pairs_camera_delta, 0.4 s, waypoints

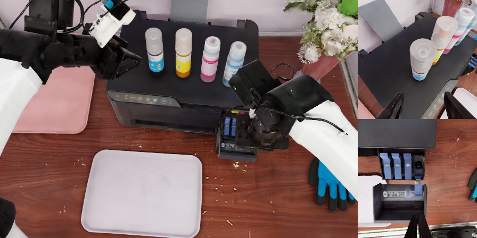R 168 51 699, 3 30 95, 99 9 -6, 0. L -109 -143 670, 66 -12 74, 59 70 -41, 54. Camera 830, 0 -46 -89

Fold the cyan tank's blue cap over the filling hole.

R: position x=+2 y=-3 z=+29 rotation rx=+3.2 ry=+0.2 rz=+0.0 | L: position x=-38 y=+22 z=-20 rotation rx=+1.0 ry=+0.4 rz=+0.3 grip=+1
